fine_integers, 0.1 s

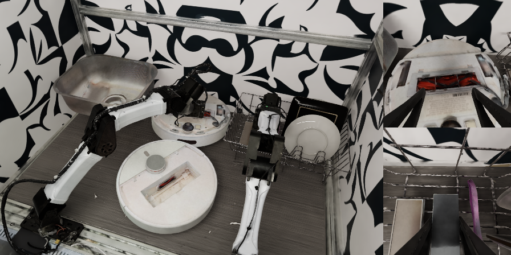R 629 -295 46, 56 -2 -83, 0 -100 3, 43. L 563 15 143, 75 9 -66, 11 -99 -1, 82. Camera -285 -271 892, 68 23 -69, 31 -95 0
62900,-29464,4619,29755,204,9115,4349,56323,1549,14294,-28069,-1554,-12738,8219

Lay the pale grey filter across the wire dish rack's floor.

62667,-29505,4655,29775,248,8998,6102,56349,1531,14322,-28068,-1588,-12787,8290
